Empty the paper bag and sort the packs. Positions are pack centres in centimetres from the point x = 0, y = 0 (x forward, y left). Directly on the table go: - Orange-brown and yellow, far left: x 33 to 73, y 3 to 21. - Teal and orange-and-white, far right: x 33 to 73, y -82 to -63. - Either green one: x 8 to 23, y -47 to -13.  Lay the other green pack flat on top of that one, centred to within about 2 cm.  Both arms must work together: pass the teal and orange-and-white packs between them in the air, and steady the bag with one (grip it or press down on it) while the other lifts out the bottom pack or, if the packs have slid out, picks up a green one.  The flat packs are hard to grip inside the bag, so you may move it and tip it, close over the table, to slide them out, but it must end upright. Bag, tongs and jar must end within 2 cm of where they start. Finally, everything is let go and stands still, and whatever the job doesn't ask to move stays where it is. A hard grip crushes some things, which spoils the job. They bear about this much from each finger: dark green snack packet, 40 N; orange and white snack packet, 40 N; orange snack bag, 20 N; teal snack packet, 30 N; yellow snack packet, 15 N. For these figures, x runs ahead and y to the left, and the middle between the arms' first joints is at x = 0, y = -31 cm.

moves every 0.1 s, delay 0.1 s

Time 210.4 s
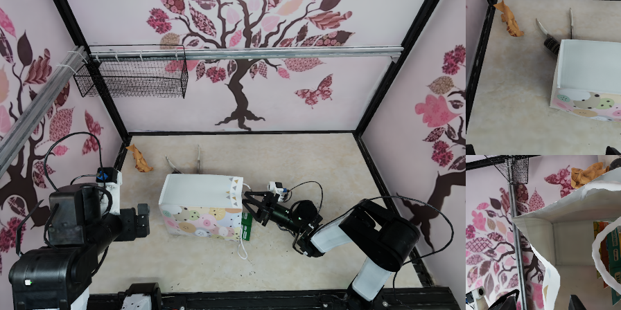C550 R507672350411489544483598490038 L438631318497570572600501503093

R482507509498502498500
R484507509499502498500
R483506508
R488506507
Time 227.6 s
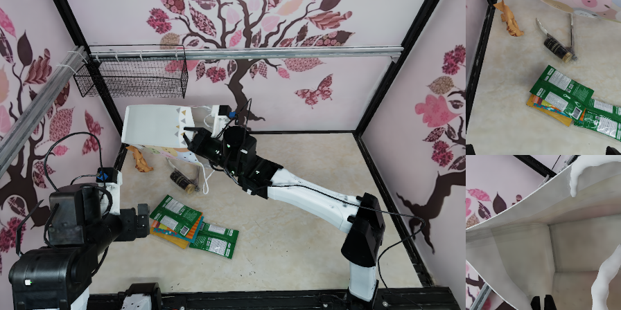C550 R465617371420498559532582547004 L438631318497570572600501503093

R538545486498491460496 L501506508495496495500
R541546485497490461496 L502511516491492491500
R544544483498489462496 L504517522487488487500
R547542481498488463496 L504521524485485486500
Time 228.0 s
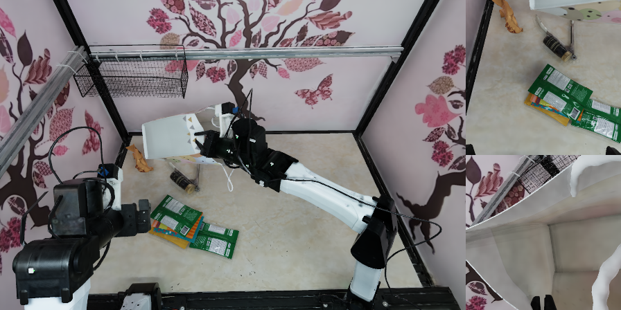C550 R473624371417517554549568555004 L438632321498573568600497506093

R549541478498487464496 L503521521485482486500
R550539475498486464496 L502519518486480487500
R552539474499486465496 L502519515486479488500
R554538473499485465496 L502520514486479488500
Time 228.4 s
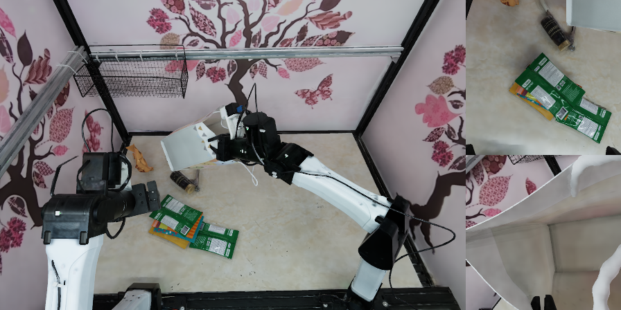C550 R482631371419534548558549564004 L440639330501584554597485521093

R557537473498486466496 L501521512486478490500
R559538473497486466496 L502522511486478490500
R560538473496487466496 L503523510485478491500
R561537473496486466496 L502523508485478492500
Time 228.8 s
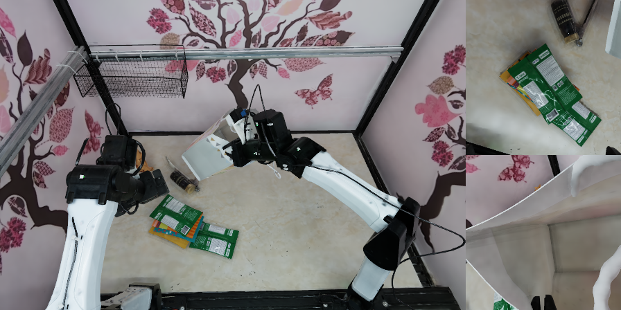C550 R493639371425551542561529574004 L442647338501591540589480541093

R562533471495486466496 L503523507485478493500
R562529470495485467496 L503524506484477494500
R561527469494483468496 L504524504484477495500
R560529467492482468496 L504525503484477495500
